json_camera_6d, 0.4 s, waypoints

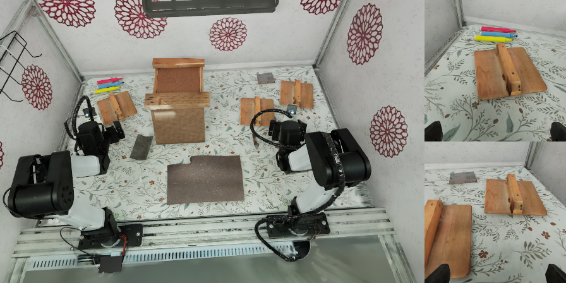R 287 -77 959, 22 -61 76, 97 12 -19, 82. L -406 -59 941, -24 -55 80, 96 -26 11, 93. Camera 861, -2 -53 -85
{"right": {"position": [0.287, -0.077, 0.959], "rotation": [-0.018, -0.785, -0.619, 0.975, 0.123, -0.185], "gripper": 0.082}, "left": {"position": [-0.406, -0.059, 0.941], "rotation": [-0.155, -0.795, -0.587, 0.959, -0.264, 0.105], "gripper": 0.093}}

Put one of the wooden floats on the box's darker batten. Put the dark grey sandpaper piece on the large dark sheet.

{"right": {"position": [0.192, -0.115, 1.006], "rotation": [0.021, -0.889, -0.457, 0.997, 0.052, -0.055], "gripper": 0.055}, "left": {"position": [-0.306, -0.005, 0.948], "rotation": [-0.005, -0.985, -0.170, 1.000, -0.004, -0.003], "gripper": 0.093}}
